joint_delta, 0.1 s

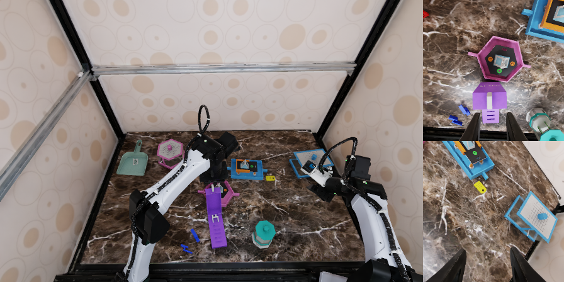R joints -17 73 64 -47 -23 -65, 329 -337 197, 60 23 -77, 70 -62 36, 51. L joints -41 118 125 -87 -7 -49, 333 43 200, 21 -2 -98, 15 -99 5, 27. Camera -109 38 907, 67 2 -74, 2 -100 -1

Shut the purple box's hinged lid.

R500500500500500500501 L496514489485498492499
